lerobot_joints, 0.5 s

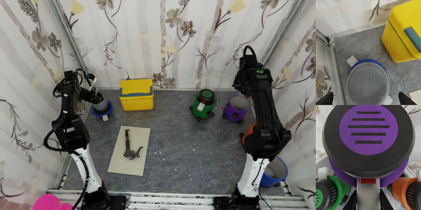R joints -2 116 132 -73 23 32, 480 -383 301, 49 -40 -78, -65 -76 -2, 30. L joints 21 128 124 -58 23 33, 528 437 179, 53 -20 -82, -33 -94 1, 99. Camera -133 39 920, 63 2 -77, 2 -100 -1
{"right_j1.pos": -2.1, "right_j2.pos": 116.2, "right_j3.pos": 131.9, "right_j4.pos": -72.6, "right_j5.pos": 22.6, "right_j6.pos": 31.8, "right_grip.pos": 30, "left_j1.pos": 20.7, "left_j2.pos": 128.2, "left_j3.pos": 124.0, "left_j4.pos": -57.5, "left_j5.pos": 23.0, "left_j6.pos": 32.9, "left_grip.pos": 100}

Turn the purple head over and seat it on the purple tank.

{"right_j1.pos": -2.1, "right_j2.pos": 116.4, "right_j3.pos": 130.9, "right_j4.pos": -73.5, "right_j5.pos": 23.2, "right_j6.pos": 33.1, "right_grip.pos": 12, "left_j1.pos": 20.7, "left_j2.pos": 127.9, "left_j3.pos": 124.0, "left_j4.pos": -57.2, "left_j5.pos": 23.3, "left_j6.pos": 32.7, "left_grip.pos": 100}
